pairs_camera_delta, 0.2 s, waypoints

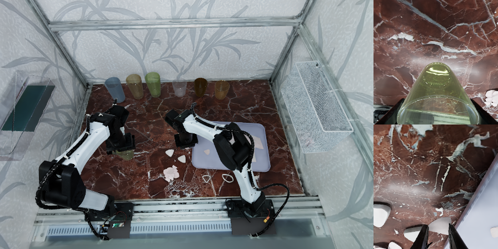R 0 111 1010, 4 53 84, 98 -19 8, 25. L -278 116 912, 1 52 85, 97 -21 11, 72. Camera 963, -1 -51 -86

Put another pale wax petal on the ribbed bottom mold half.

R: position x=-82 y=+11 z=-21 rotation rx=+1.4 ry=+11.6 rz=+20.8 grip=-10 | L: position x=+0 y=+0 z=+0 rotation rx=-0.2 ry=-0.2 rz=-0.3 grip=-20
